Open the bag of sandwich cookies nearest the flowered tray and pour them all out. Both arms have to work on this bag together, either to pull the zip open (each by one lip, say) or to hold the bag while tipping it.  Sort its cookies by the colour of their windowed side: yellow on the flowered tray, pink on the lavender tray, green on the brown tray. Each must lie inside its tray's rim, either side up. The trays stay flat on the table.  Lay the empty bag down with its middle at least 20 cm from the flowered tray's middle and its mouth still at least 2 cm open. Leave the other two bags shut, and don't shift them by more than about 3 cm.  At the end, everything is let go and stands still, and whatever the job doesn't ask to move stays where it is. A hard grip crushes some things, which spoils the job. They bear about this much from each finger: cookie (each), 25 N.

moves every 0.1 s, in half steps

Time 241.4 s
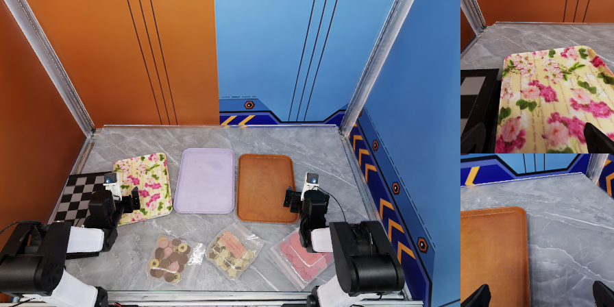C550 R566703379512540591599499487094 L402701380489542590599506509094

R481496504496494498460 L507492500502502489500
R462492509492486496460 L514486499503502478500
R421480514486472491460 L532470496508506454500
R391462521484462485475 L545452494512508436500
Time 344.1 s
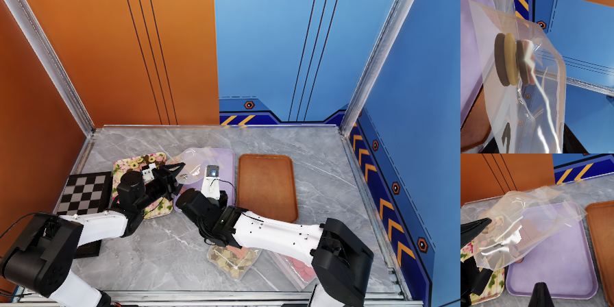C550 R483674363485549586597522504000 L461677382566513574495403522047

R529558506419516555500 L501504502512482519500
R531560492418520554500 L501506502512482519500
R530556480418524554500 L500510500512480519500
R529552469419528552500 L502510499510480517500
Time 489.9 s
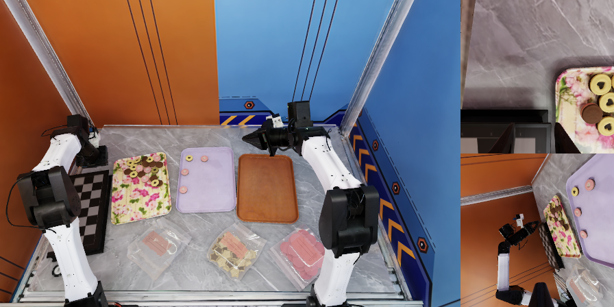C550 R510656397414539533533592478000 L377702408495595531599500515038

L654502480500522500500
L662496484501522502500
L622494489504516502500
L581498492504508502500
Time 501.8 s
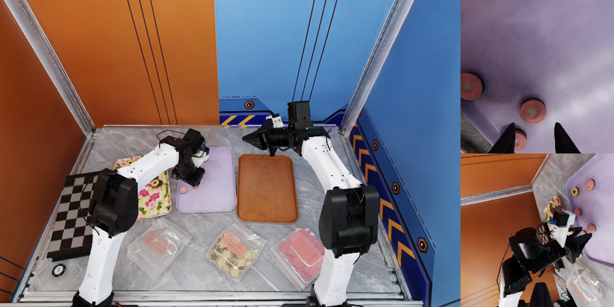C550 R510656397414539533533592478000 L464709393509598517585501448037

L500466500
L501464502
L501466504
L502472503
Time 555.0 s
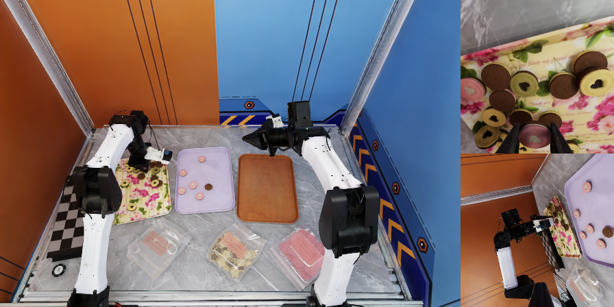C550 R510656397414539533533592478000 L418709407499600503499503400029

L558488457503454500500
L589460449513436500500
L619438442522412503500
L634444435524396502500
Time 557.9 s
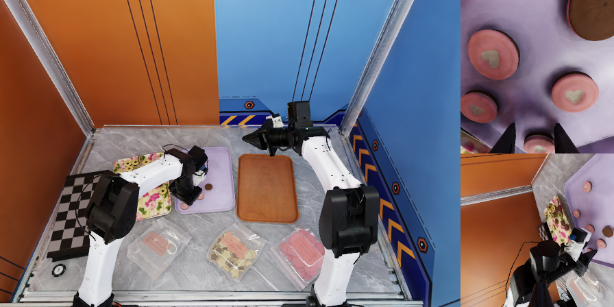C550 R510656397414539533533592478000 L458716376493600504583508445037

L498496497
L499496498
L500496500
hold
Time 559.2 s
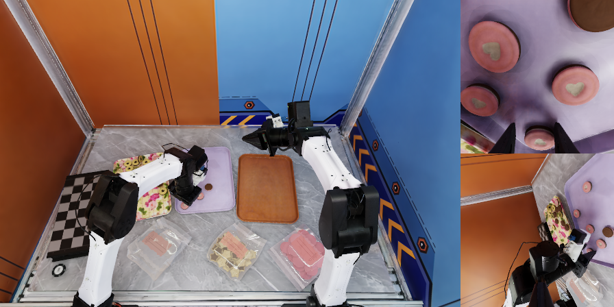C550 R510656397414539533533592478000 L458714376492600502583508445037

L502436503
L497446502
L493460500
L479482516502494499500
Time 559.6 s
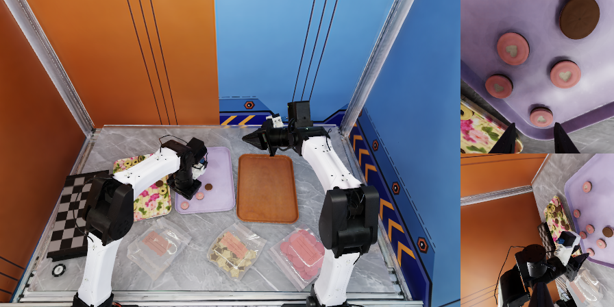C550 R510656397414539533533592478000 L459707377493600504583508445037

L468492534505490496500
L443494575516478491500
L426494608526470485500
L414496639534462479500
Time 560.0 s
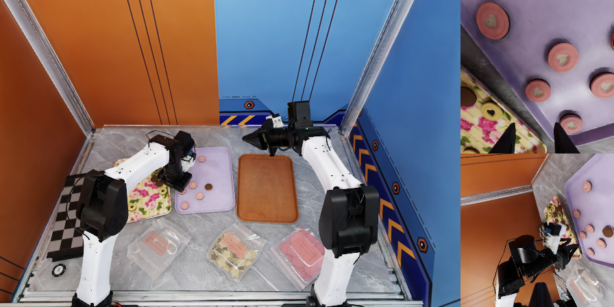C550 R510656397414539533533592478000 L448706386495599509589508456037

L410496654541460477500
L414498663544460475500
L420510667543458473500
L431532651534466475500
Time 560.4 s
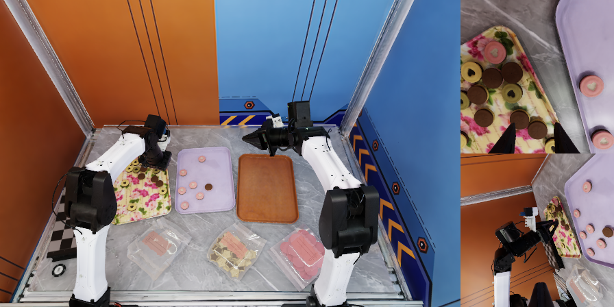C550 R510656397414539533533592478000 L430702409499596530597507479037

L438546638526472478500
L459548605518482484500
L477546579510490487500
L496538548507496490500
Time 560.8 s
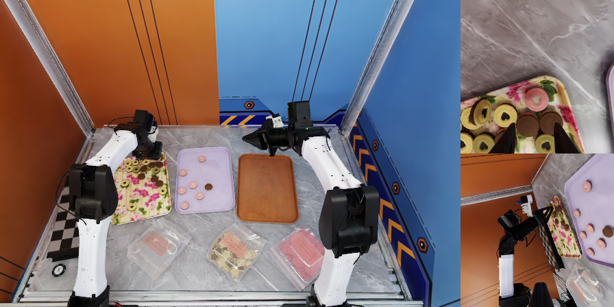C550 R510656397414539533533592478000 L421706423500593538599504490037

L505530531504500492500
L510526517502500493500
L508526517502500493500
L508526517502500493500
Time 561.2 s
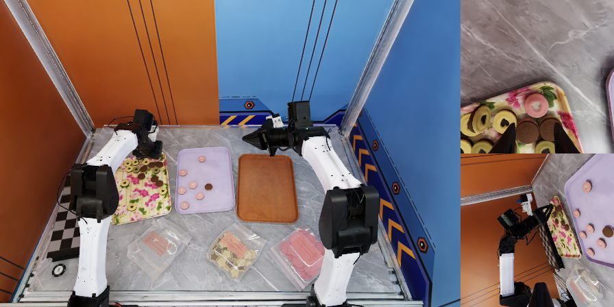C550 R510656397414539533533592478000 L421706424501592538599503490037

L509526516502500493500
L505526514
L503518508
L501508504
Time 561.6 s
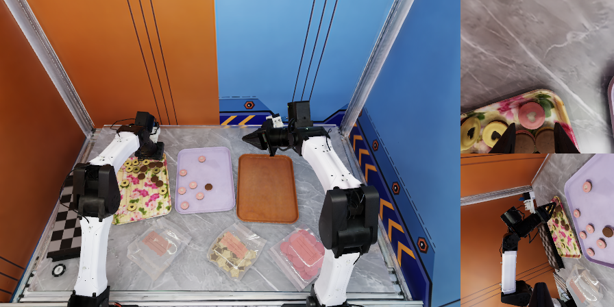C550 R510656397414539533533592478000 L423710426504592539599501489037

hold
hold
L496500498
L495502496
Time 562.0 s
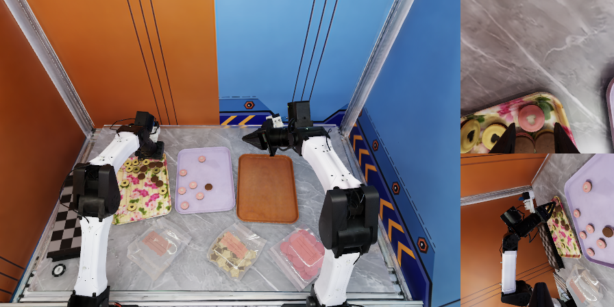C550 R510656397414539533533592478000 L423710426504592540599500490037

L498500497
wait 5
L496510498
L494520499
L494530499
L496538501
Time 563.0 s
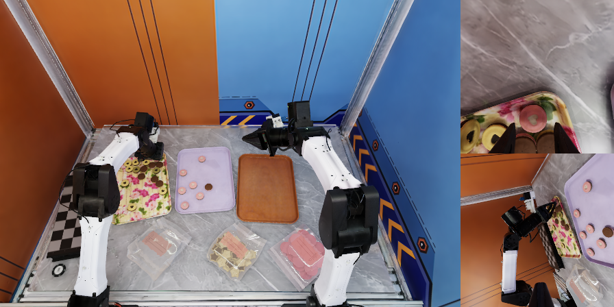C550 R510656397414539533533592478000 L422711426504592539600500490037

L497536502
L498530504
L498522504
L498516504
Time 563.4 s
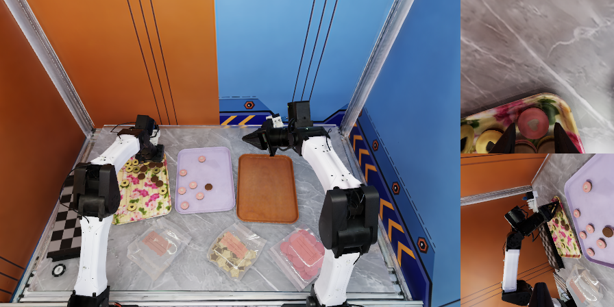C550 R510656397414539533533592478000 L422714426504592539600500490037

L497514502500502500495
L497516502498502501495
L497514500498500501495
L499510498498500501495
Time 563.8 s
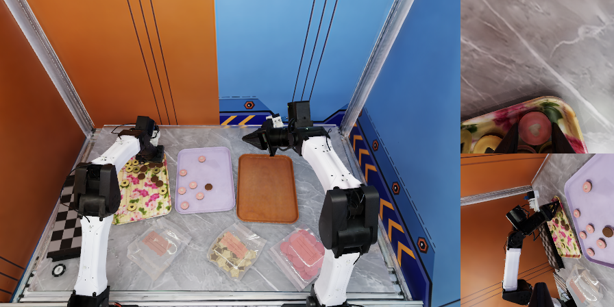C550 R510656397414539533533592478000 L422716426504592539600500490031

L500502500500502500495
hold
hold
hold
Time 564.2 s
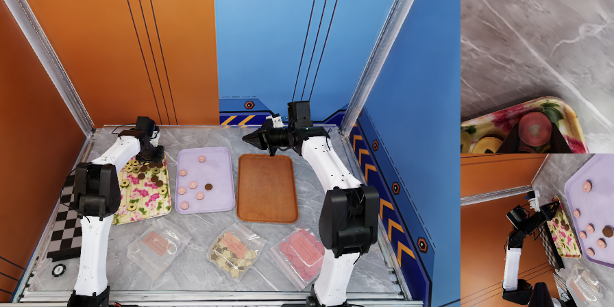C550 R510656397414539533533592478000 L421716426504592539599500490029

hold
L500486500
L500474500
L500448500
L501422502
L502428503
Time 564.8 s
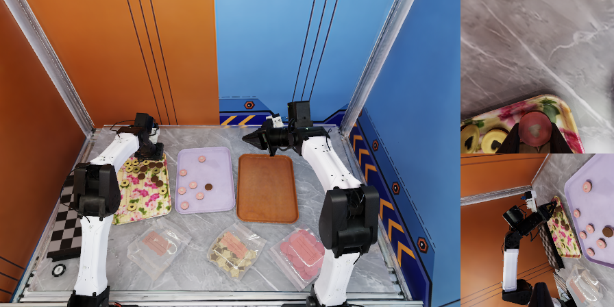C550 R510656397414539533533592478000 L422710427504592540599500489029

L500452497
L499480488
L500486487
L500482493
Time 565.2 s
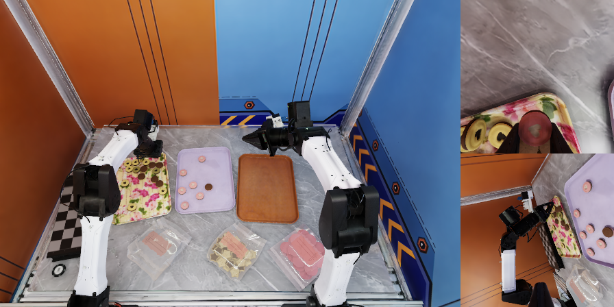C550 R510656397414539533533592478000 L422708427504592539599500489029

L500482497
L502480499
L501480502
L500484503
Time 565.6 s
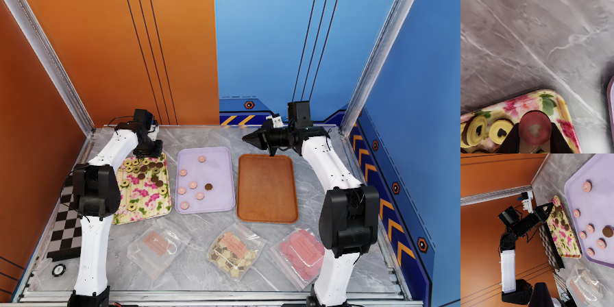C550 R510656397414539533533592478000 L421708426504593537599500489029

L501486502
L502486503
L500486503
L500486503
L501490502
L501490502
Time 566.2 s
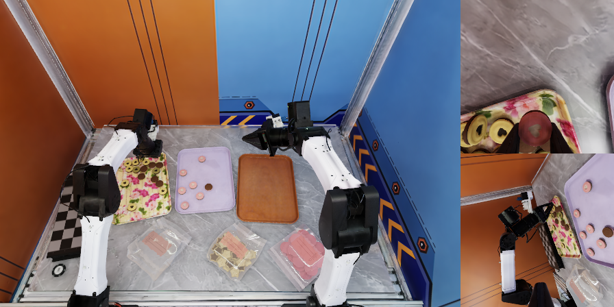C550 R510656397414539533533592478000 L422708426504593538599500489029

L501490502
L501492502
hold
hold
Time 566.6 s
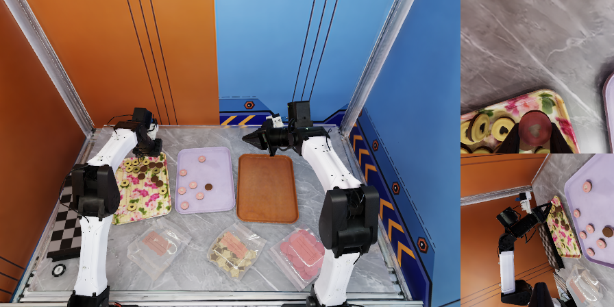C550 R510656397414539533533592478000 L422706426504592539599500489029

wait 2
L515502494500504500500
L532502486500508500500
L570504470500518500500
L605506457500528500500
L645510444500540500500
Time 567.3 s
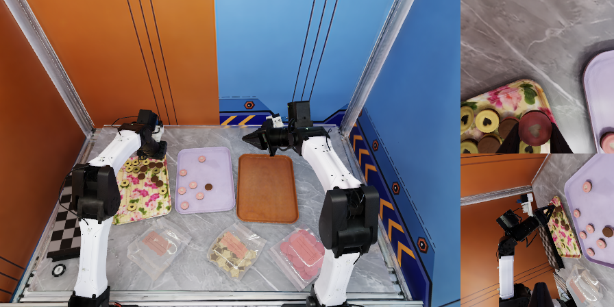C550 R510656397414539533533592478000 L430705422507592538598500482029

L665512437500546500500
L662512437502546499500
L652514439502544499500
L631524445502536499500
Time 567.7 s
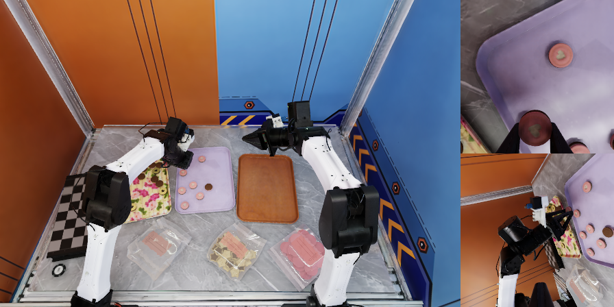C550 R510656397414539533533592478000 L457705412516592535591500458029

L617536450500532500500
L580552463498520501500
L551560477498512501500
L522562489
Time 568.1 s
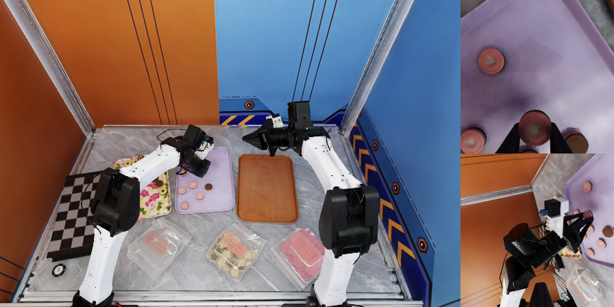C550 R510656397414539533533592478000 L472708406522591534585500448029

L504562495
L499554498
L499552496
L498550494495500504509
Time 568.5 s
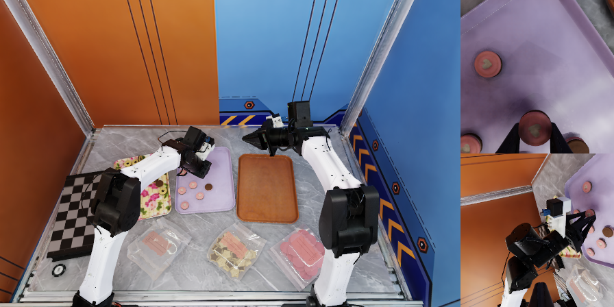C550 R510656397414539533533592478000 L472709406522591536585500447030

L497550492494500505509
L496550491494500505506
L496548491494500505500
L496546491494500505500
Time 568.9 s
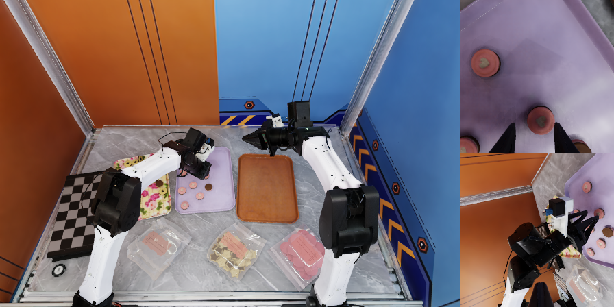C550 R510656397414539533533592478000 L472711406522591536585500447037

L497538492494500505500
L498524497
L499510498
hold
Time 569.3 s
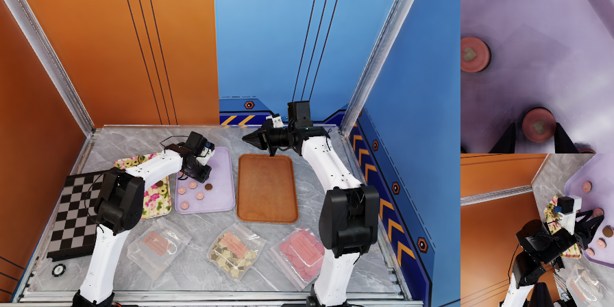C550 R510656397414539533533592478000 L472715405521592533585500447037

hold
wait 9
R515502496506500495540 L500482500
R532504493516500491540 L500468500
R568508482532498479540 L500450500
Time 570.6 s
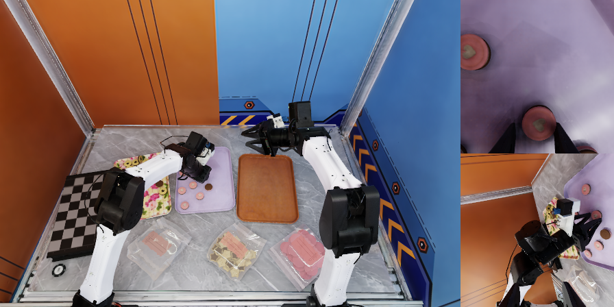C550 R513657397415539534535592482042 L472715405520592532585499447037

R599510469543498468540 L501430504
R614506455555494459540 L486434505
R614504445560492453528 L471446504502498499500
R605514437557486450512 L431458504506488498500
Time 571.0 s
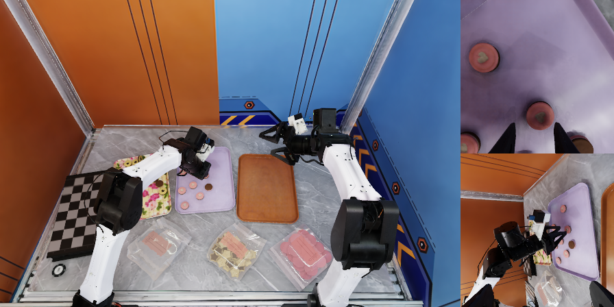C550 R531658392422544544550586503091 L470711405520593532585500448037

R602524432555484447505 L394456512511476494500
R598530424554480442500 L367454519518464494500
R596536414553478441500 L363450534527454490500
R588536404552474436500 L363456540533448491500
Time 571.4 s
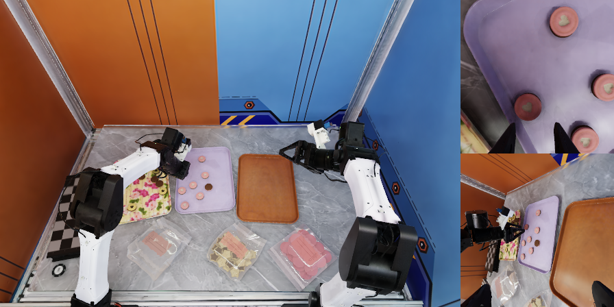C550 R548662382431550553569567528093 L449710405514592537593501464037

R583538401551472435500 L363462540534446489500
R572542396545468434500 L374474541533454491500
R563546393543466433500 L385482543528462491500
R552550392538462434500 L419486538525476494500
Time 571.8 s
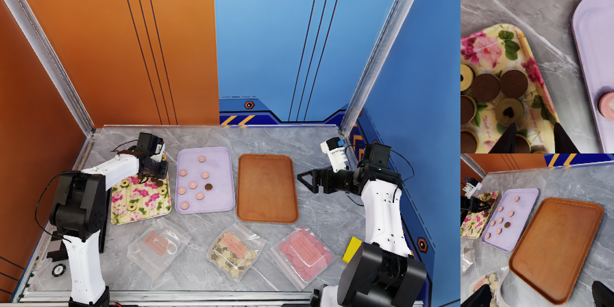C550 R562666368442556559581533549093 L428712408506588547599501486037

R542552389534460435500 L447484532519488496500
R526544408525464447500 L478478524516496495500
R515536426517470460500 L492474519513498498500
R503524453509478476500 L501478512510500497500
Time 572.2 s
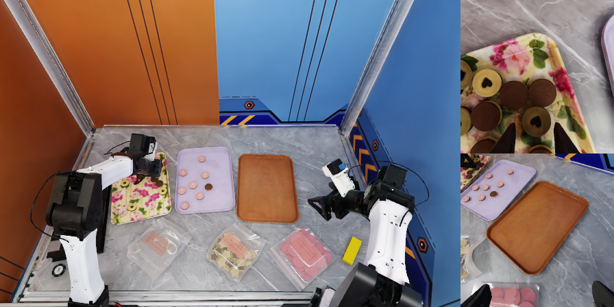C550 R568671356449562560578503563093 L423712410505586551599501490037

R497518470502486489500 L500482507508500497500
R492514479498492497500 L502482506506500498500
R491512482496496501500 L501482504506500498500
R492512483494498502500 L501482504506500498500
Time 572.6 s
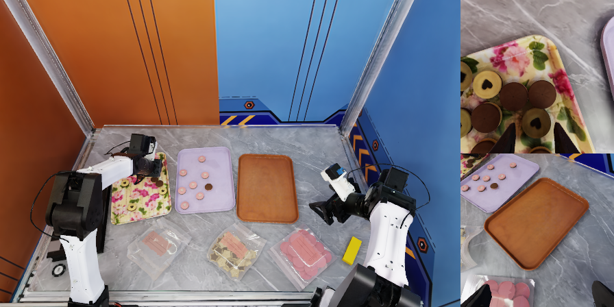C550 R568672355449562560575497566093 L423712410505585552599501490037

R492510483492500503500 L501482504
R493506488494500502500 L501484504
R496504491 L498488504
R498502494 L498494501
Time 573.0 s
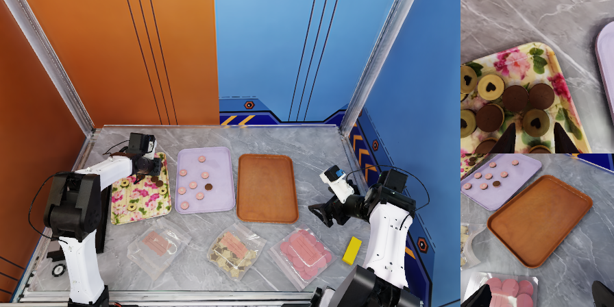C550 R567672353449563558574499567093 L423710411505584554599501490037

hold
hold
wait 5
L500512497
L502522496
